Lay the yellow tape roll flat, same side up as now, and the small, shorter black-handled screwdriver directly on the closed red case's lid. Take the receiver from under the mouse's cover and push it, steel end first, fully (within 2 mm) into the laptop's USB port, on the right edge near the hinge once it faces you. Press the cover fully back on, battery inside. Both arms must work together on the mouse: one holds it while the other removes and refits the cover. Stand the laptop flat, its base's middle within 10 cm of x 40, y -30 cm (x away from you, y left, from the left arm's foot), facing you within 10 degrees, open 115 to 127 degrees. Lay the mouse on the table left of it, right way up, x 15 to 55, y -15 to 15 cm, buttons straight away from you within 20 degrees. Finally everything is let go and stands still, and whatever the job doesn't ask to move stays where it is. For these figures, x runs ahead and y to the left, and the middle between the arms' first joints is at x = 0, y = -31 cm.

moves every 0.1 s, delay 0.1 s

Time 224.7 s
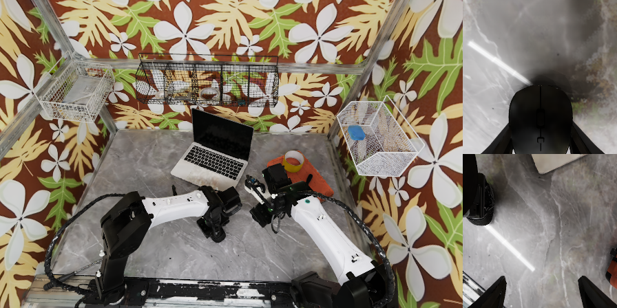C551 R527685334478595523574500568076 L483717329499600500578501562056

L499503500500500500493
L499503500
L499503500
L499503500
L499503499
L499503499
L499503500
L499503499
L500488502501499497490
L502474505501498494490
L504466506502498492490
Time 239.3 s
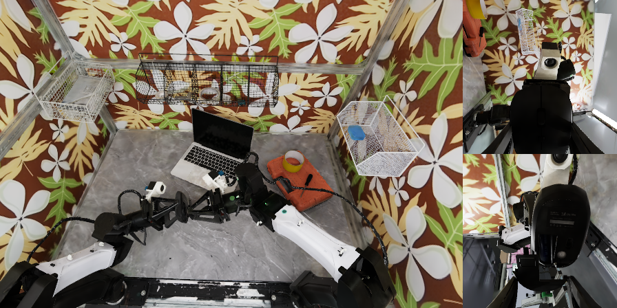C551 R472650316404520479519598507052 L463655326595479524479402497056

R501509502495500496500
R500508502496500497500
R499508502497500497500
R499505501
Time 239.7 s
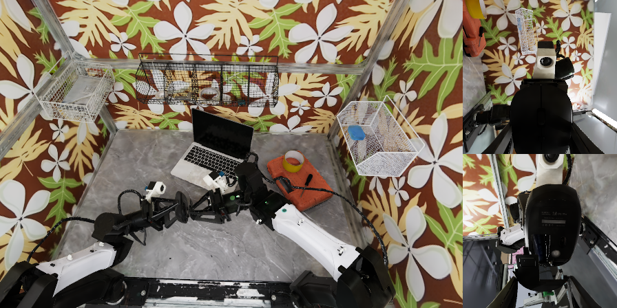C551 R472651317405522478521598504052 L463655325595479524479402497056

hold
hold
hold
hold
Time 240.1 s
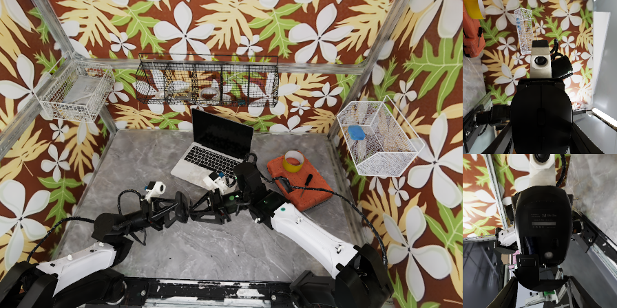C551 R472653317405523477523597503052 L463654325595478524479402496056

R514497507501501500509
R527495513502501499500
R538493516503501498500
R531500520508501495500
R520510522512500491500
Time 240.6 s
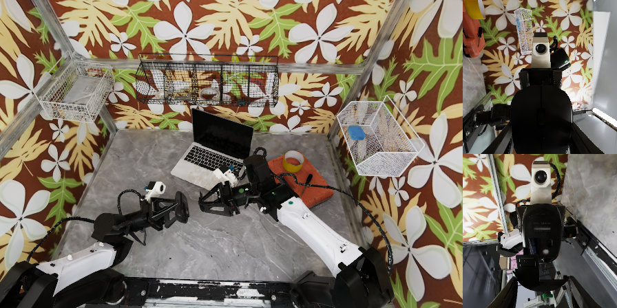C551 R480650324404524483524597505052 L463654325595478524479402496056

R510517516510499491500
R504527520511500487500
R503532526513502485500
R502525522511502487500
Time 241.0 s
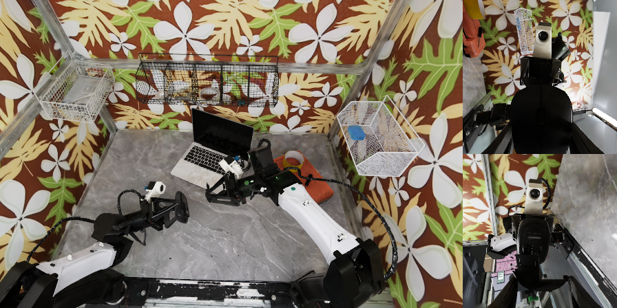C551 R483652331407533487531594517052 L463654325595478524479402496056

R503527525513502486500
R506530528515501484500
R507533534517500481500
R509537536518499479500
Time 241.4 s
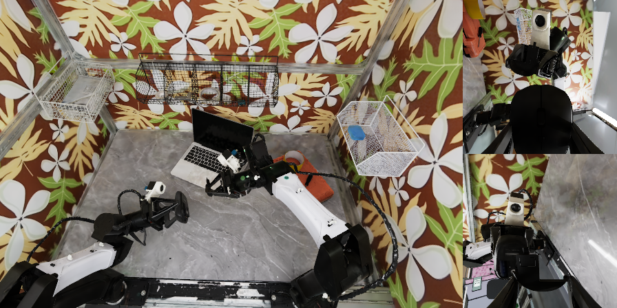C551 R483658340411546493542586529052 L463654325595478524479402496056

R512539533517498477500
R515539531517496476500
R517539529516494476500
R520540528515493475500
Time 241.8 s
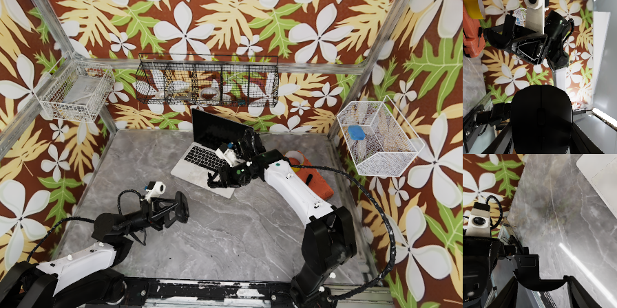C551 R485667351422563500556570545052 L463654325595478524479402496056

R522540525513492475500
R523539523512491474500
R525538521511489474500
R526537519510488474500
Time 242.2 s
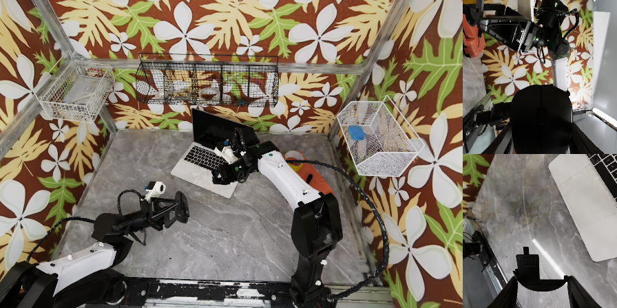C551 R489676361437577505564549559052 L463654325595478524479402496056

R528537517508487474500
R530536516507486474500
R531534514506485474500
R532533512504485474500
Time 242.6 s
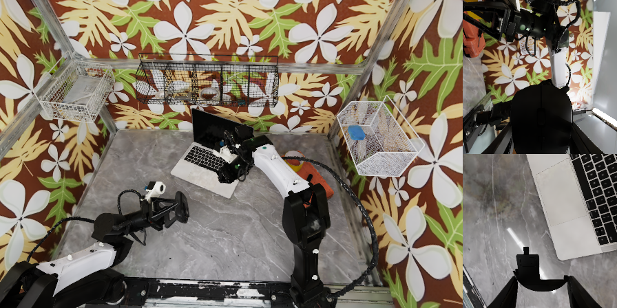C551 R495684368454589506564528572052 L463654325595478524479402496056

R532532510503484475500
R533532509502483475500
R534536507500483475500
R534538506499483475500
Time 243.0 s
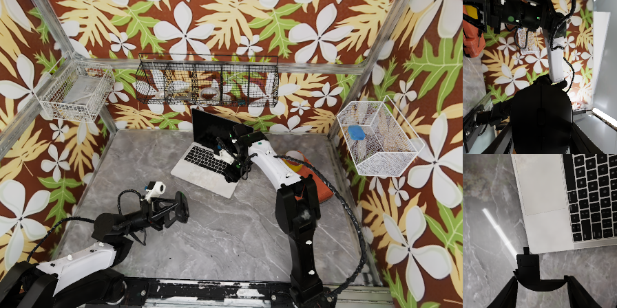C551 R502693374474596507554509584052 L463654325595478524479402496056

R527531501498487480500
R521530497497491485500
R516526496498495490500
R513527495497497492500
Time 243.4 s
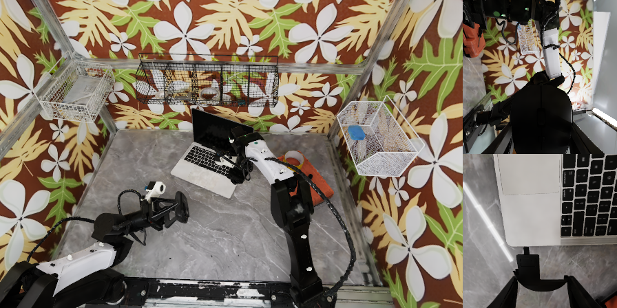C551 R507699376486599506544501590052 L463654325595478524479402496056

R512530493496499493500
R510528495496499494500
R509526495497500494500
R509525495497500494500
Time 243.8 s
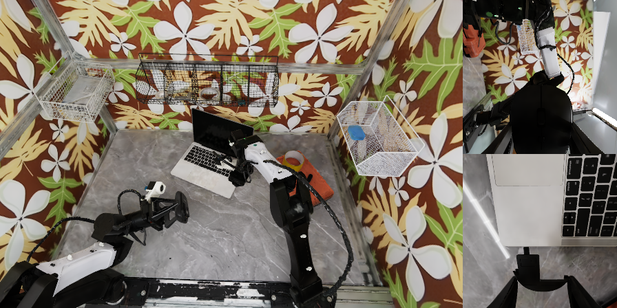C551 R508704376489599505542500591052 L463655325595478524479402496056

R509524494496500494500
R509524493496500495500
R509524493496500495500
R509521492496501495500
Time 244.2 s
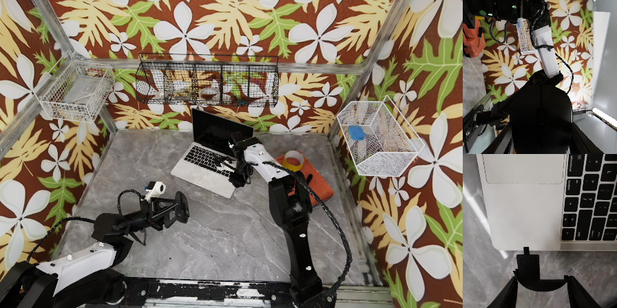C551 R508707377490599506541499591052 L463655325595478524479402496056

R508517493496501495500
R508515492496501496500
R508514491495501496500
R508514491495501496500
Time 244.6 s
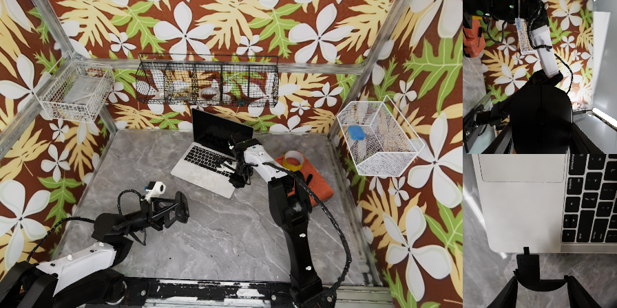C551 R508708377490599506541499591052 L463655325595478524479402496056

R508514491495501495500
R508513491496501496500
R506509493497501497500
R503503496
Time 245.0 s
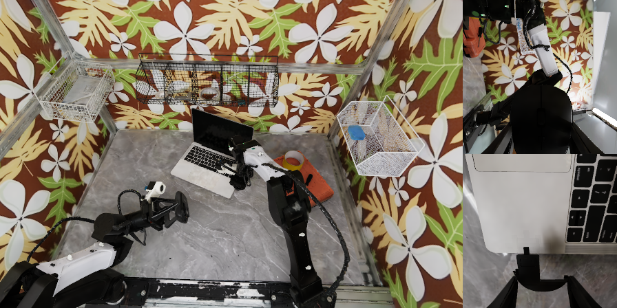C551 R510712375493600502541501591052 L463655325595478524479402496056

hold
R500498502
R499498501
R499498501
R499498501
R499498501
R499498501
R499498501
R499498501
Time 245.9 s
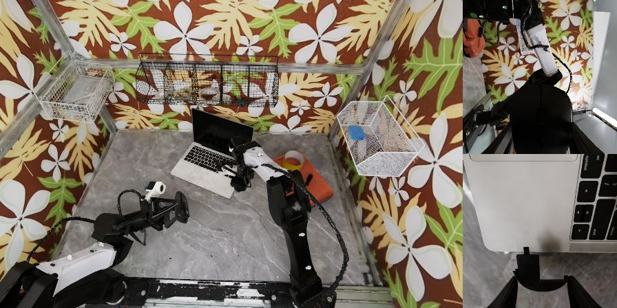C551 R510712375494600502541500591052 L463655325595478524479402496056

R499498501
R499498501
R499498501
R499498501
R499498501
R499498501
R499498501
R499504500
R499508498
R500511497
R501513495
R501513495
R501512496
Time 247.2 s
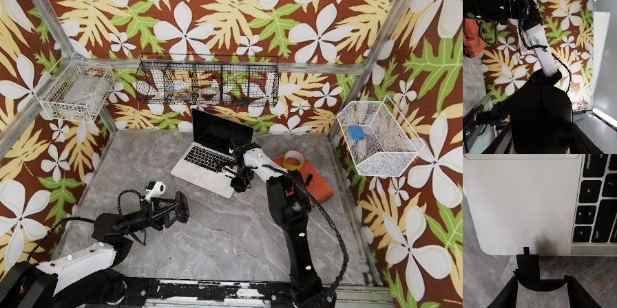C551 R510714375494600503542500591052 L463655325595478524479402496056

R502513496
R502513496
R501512496
R501509496
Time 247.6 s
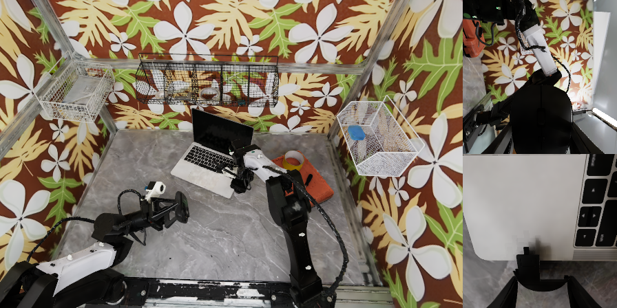C551 R510716375493600504542499591052 L463655325595478524479402496056

R502509495
R502508494
R502509494
R502508494
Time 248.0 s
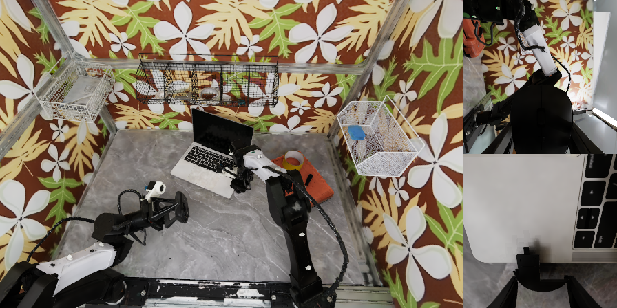C551 R510716375493600504542499591052 L463655325595478524479402496056

R502507495
R502505497
R501503499
R500502499
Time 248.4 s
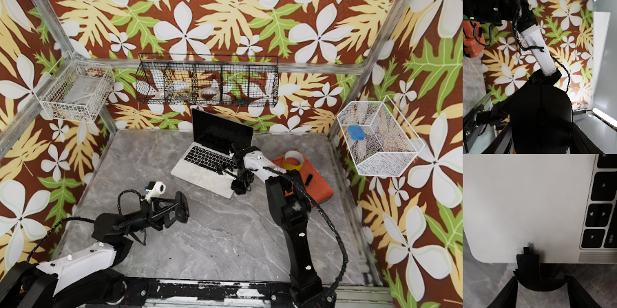C551 R511717374494600503542500591052 L463655325595478524479402496056

R500502499
R500502499
R500502499
R500502499
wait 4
R500500500500500500514
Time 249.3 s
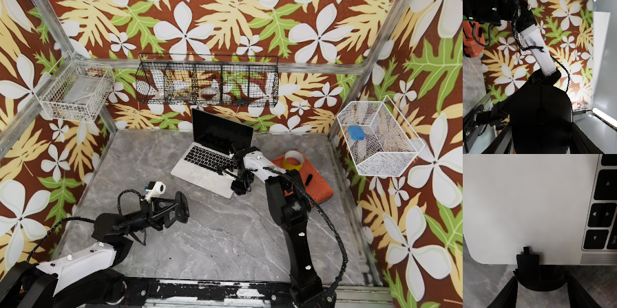C551 R511718374494600502542500591052 L463655325595478524479402496056

R500500500500500500513
R500500500500500500507
hold
hold
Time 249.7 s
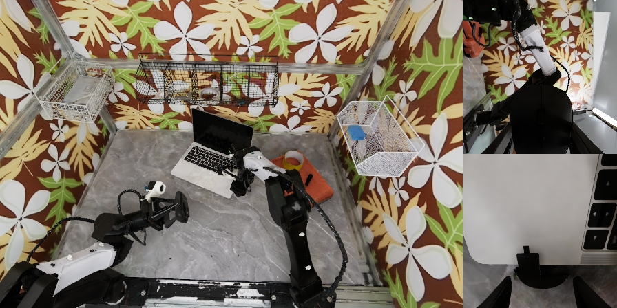C551 R511718374494600502542500591064 L463655325595478524479402496056

hold
R499476500
R499452499500500501500
R491439499505494506500
R486434496509489510500
R482440489511484514495
R479446488513481516495
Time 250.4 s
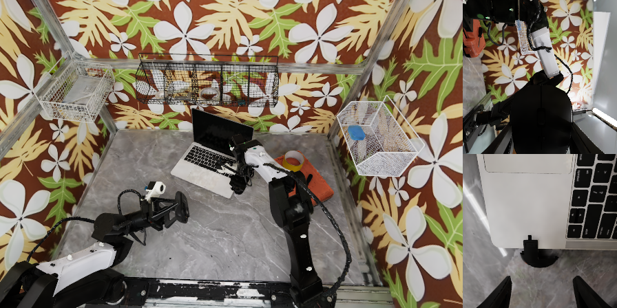C551 R509706375490599506538499592064 L463655325595478524479402496056

R476453487515479516495
R473457489517478517495
R472456491519478517495
R472453492521478518495
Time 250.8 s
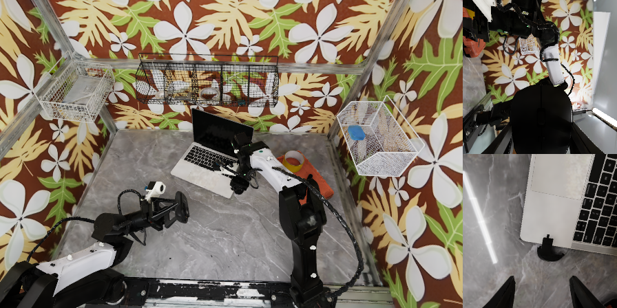C551 R504696369474596512521493598055 L463655325595478524479402496056

R472451492522478518495
R473451491523477518495
R474452489523477517495
R475452488524477517495
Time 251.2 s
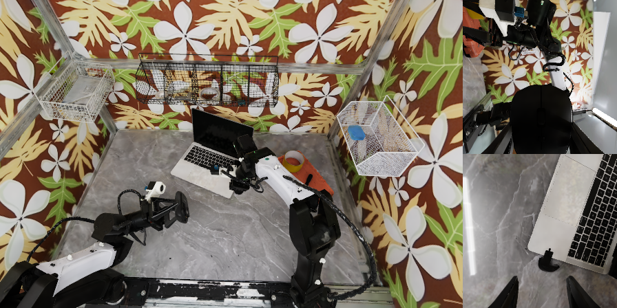C551 R500689366461590520506481598050 L463655325595478524479402496056

R477452486524478516495
R478452484525478516495
R479452483526478516495
R480452481526478516495
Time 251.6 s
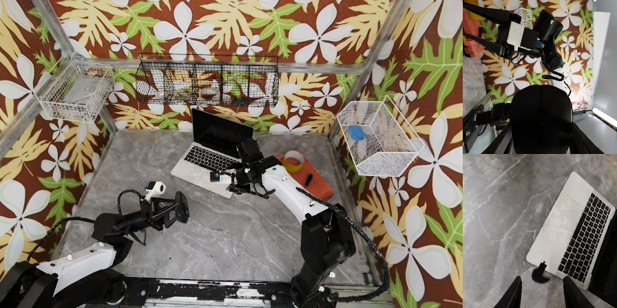C551 R495681360447581526491464593043 L463655325595478524479402496056

R481452480526478515495
R482453479527479515495
R483454477528479515495
R485455475528479515495
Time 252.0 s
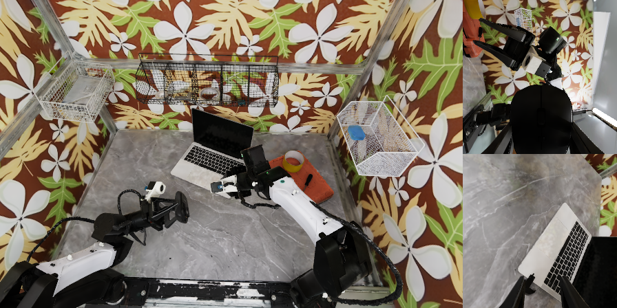C551 R492674354434569529479446582036 L463655325595478524479402496056

R486455475528480514495
R487455474529480514495
R489457472529480514495
R491459470529481514495
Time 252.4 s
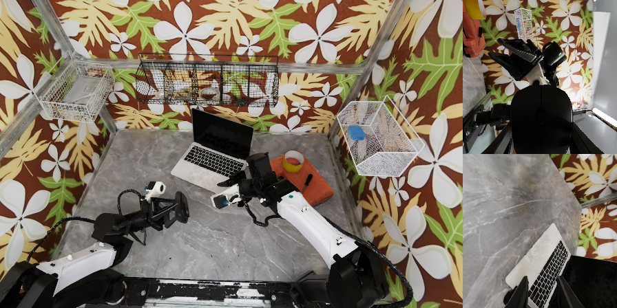C551 R490668346423557530472429565029 L463655325595478524479402496056

R492460470530481513495
R493461468530481513495
R494462468531482513495
R496464467531482513495
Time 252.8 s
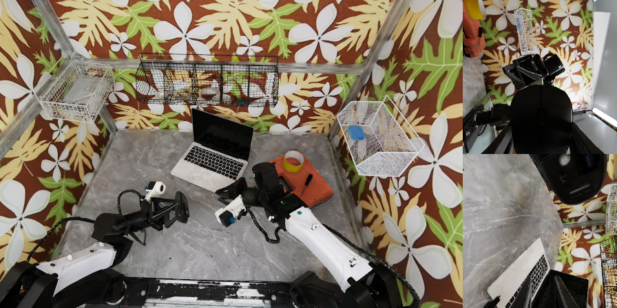C551 R489662337414543527470415543022 L463655325595478524479402496056

R496466466530483513500
R496468468529484512500
R496471474525487510500
R492475480520491509500
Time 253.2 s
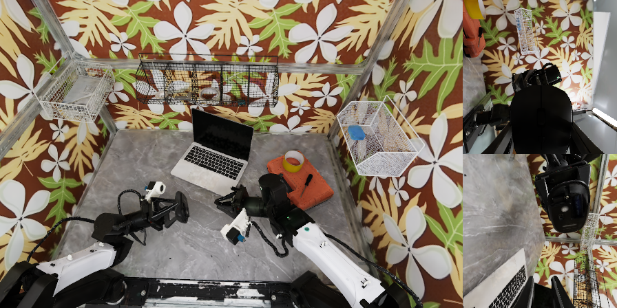C551 R488658328408531522473406519019 L463655325595478524479402496056

R489479485516493507500
R488482487513495506500
R490482491511497506500
R492483494511499506500
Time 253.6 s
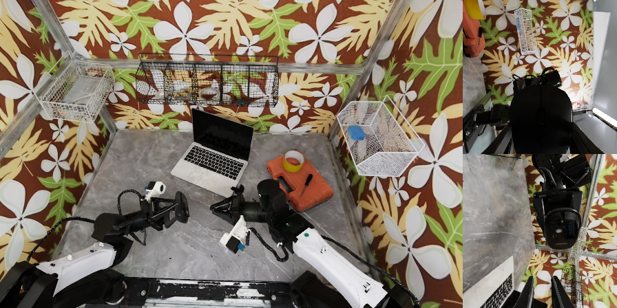C551 R485657323405526517475404508019 L463655325595478524479402496056

R493485495510500505500
R493485496510500505500
R494484497509501505500
R496485499508501505500
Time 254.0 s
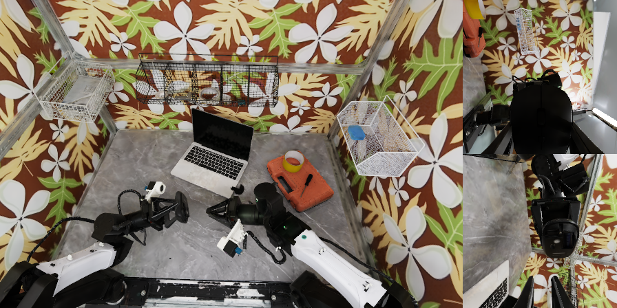C551 R482657321404524515476403503019 L463655325595478524479402496056

R498485501507502504500
R500485502506502504500
R500486501506502504500
R500486501506501504500
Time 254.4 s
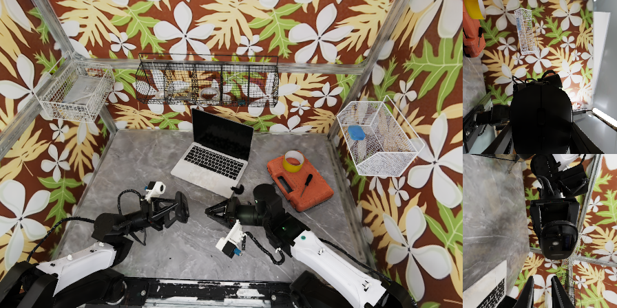C551 R482657321404524516476403502019 L463655325595478524479402496056

R500486501506501504500
R500487500505501503500
R500489499504501502500
R500492499503500502500
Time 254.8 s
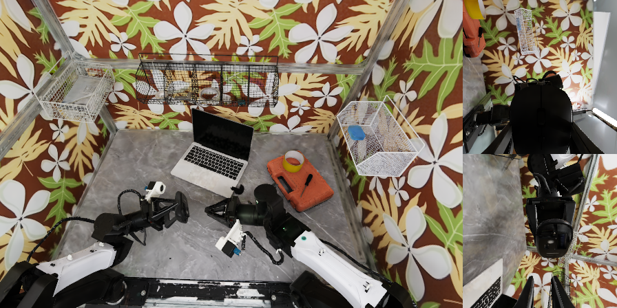C551 R482655321404521517478402499019 L463655325595478524479402496056

R500496500
R500498501
hold
hold
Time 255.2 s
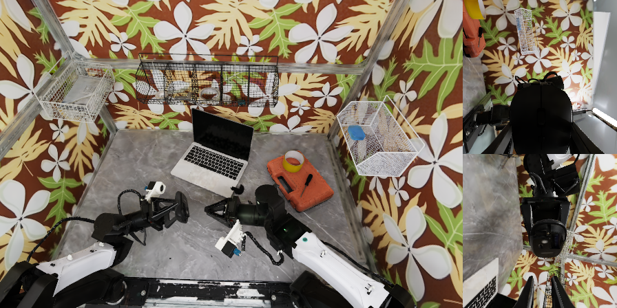C551 R482653321404519518480402497019 L463655325595478524479402496056

hold
R490503497499499499500
R482505494499497498500
R477506493499497498500
R479503496499498498500
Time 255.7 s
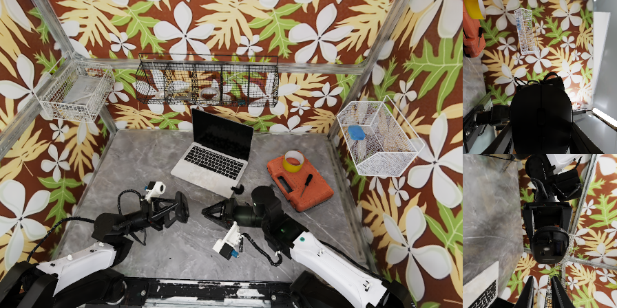C551 R479655319403521515478402497019 L463655325595478524479402496056

R484498499
R487495501
R488496501
R488497501
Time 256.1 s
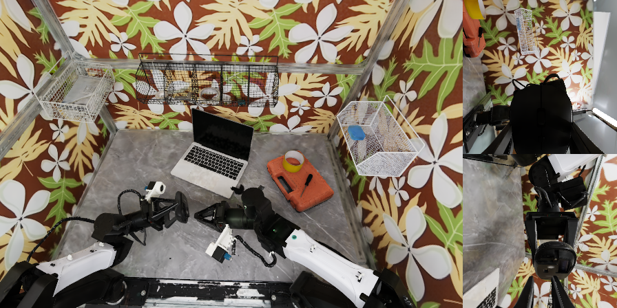C551 R474656317404523513476403496019 L463655325595478524479402496056

R488497500499500501500
R488497500
R488497501
R491496501
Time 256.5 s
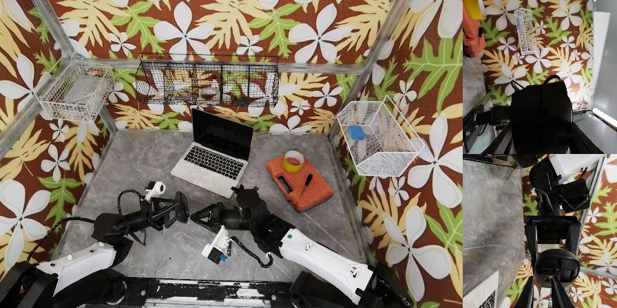C551 R471657317404523512476403496019 L463655325595478524479402496056

R494495502
R496494502
R496494502
R496494501
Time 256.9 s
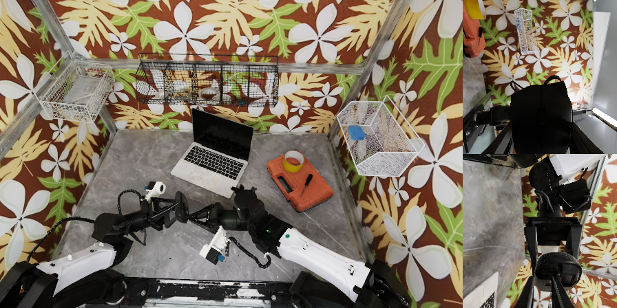C551 R470658317403523512476403496019 L463655325595478524479402496056

R497496501
R498498501
hold
hold
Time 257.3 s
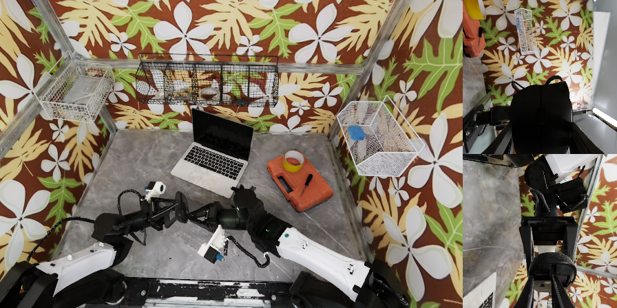C551 R469656317403522513477403497019 L463655325595478524479402496056

hold
R499501499
R498501499
R498501499
R498501499
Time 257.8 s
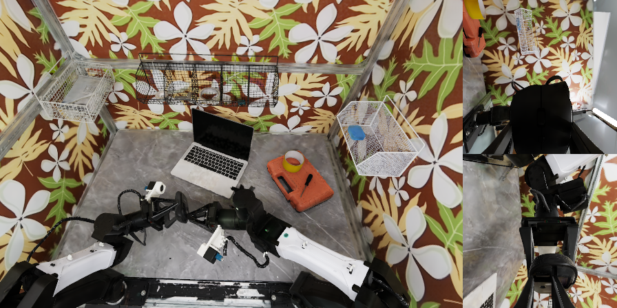C551 R469656317403522513477403497019 L463655325595478524479402496056

R497500499
R497500499
R497500500
R497500500
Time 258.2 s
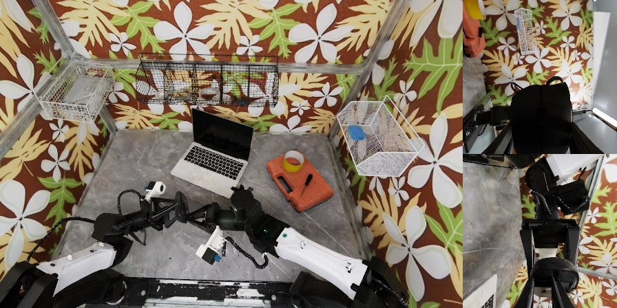C551 R468657316403523512477403497019 L463655325595478524479402496056

R497499500
R497499500
R500500500
hold
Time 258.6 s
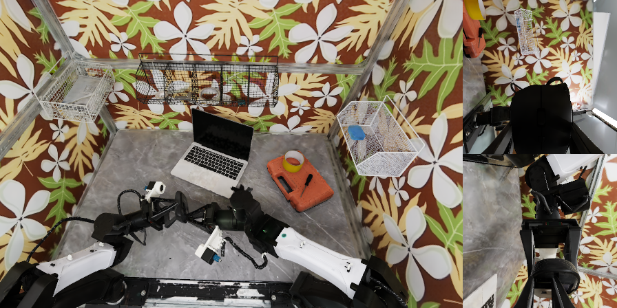C551 R467657317403523513477403497019 L463655326595478524479402496056

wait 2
R499500500
R498500501
R498500501500500500482
R499500501500500500482
R499502500499500499489
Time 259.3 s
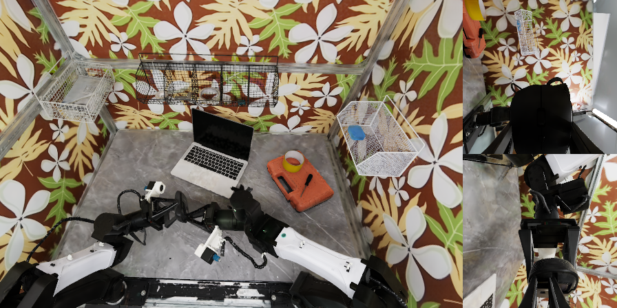C551 R467657317403522513477403497013 L463655326594478525479402496056

R499502500499500499489
R499502500499500499488
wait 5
R505500501
R511499503
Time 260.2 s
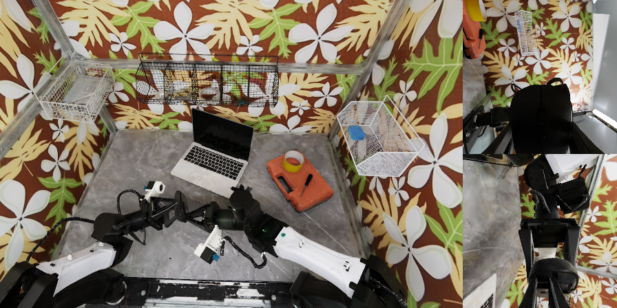C551 R467657317403522513477403497013 L463655326594478525479402496056

R521496506
R530494507
R540494513498502500490
R544496515497503500490
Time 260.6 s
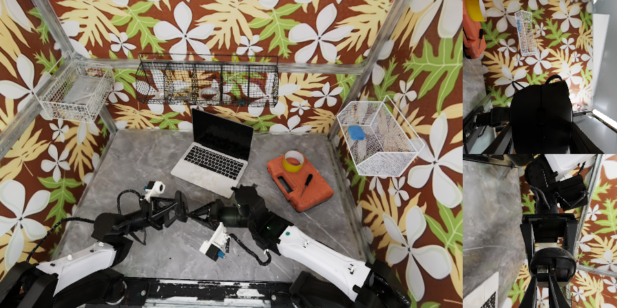C551 R472655319403523513477403499013 L463655326594478525479402496056

R541500513495503500490
R531512511489505499490
R523521512484507499490
R517528514479511499490
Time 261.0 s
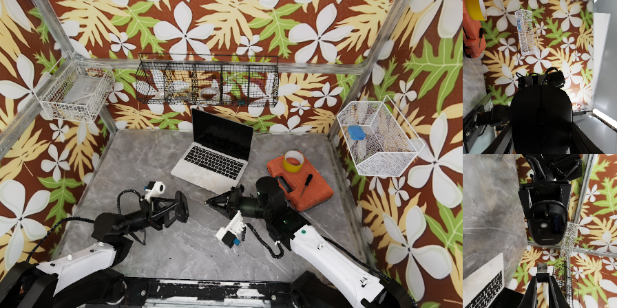C551 R484653327405522522479402505013 L463655326595479525479402496056

R515530517477513500490
R515531520476516502490
R516530523477518503490
R517527524479520504490
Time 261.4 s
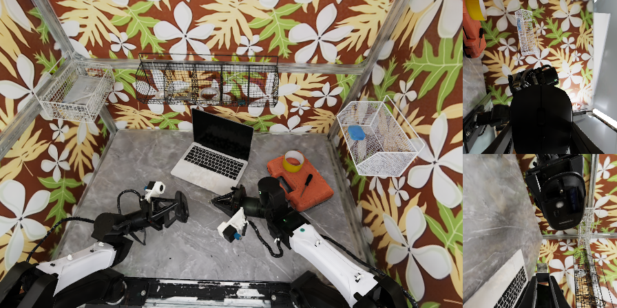C551 R487661332408527527481406529013 L463655326595479525479402496056

R517523525480521505490
R518522525481521505490
R520522524481522506490
R522523524481522507490
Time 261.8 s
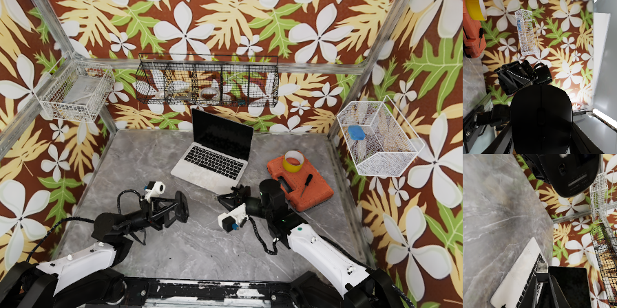C551 R491668338413530538492414550013 L463655326595479525479402496056

R522523522481522507490
R523523522482522508490
R523522521482522509490
R525521519483523510490
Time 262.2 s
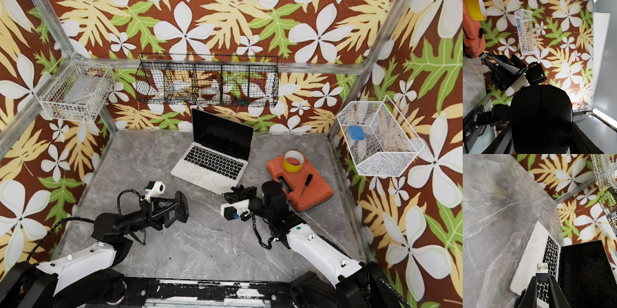C551 R497676345421534550511427567013 L463655326594478525479402496056

R526520518483523510490
R526519517485523511490
R527519517485523511490
R528520516485523512490
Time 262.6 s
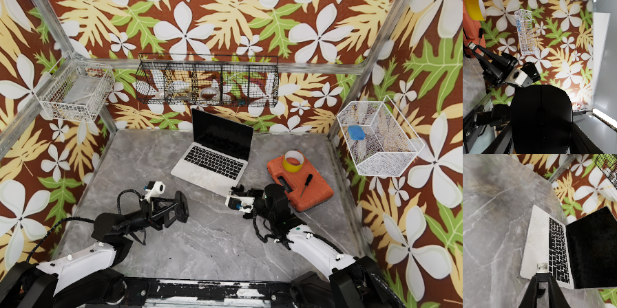C551 R502682349428537559530440574013 L463655326594478525479402496056

R529519515486523512490
R529518513487523513490
R529517512487523513490
R530516511488524514490
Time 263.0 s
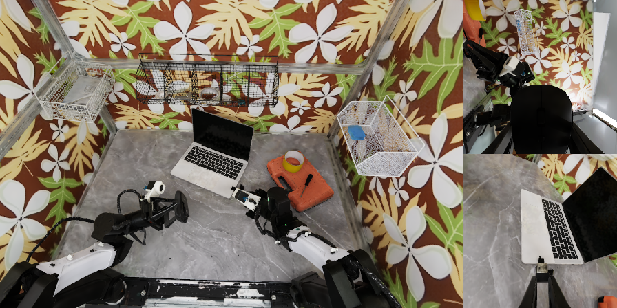C551 R510688353438540567551456574013 L463655326594478525479402496056

R531515510489524514490
R532515508490524514490
R532515508490524514490
R532514507491524515490
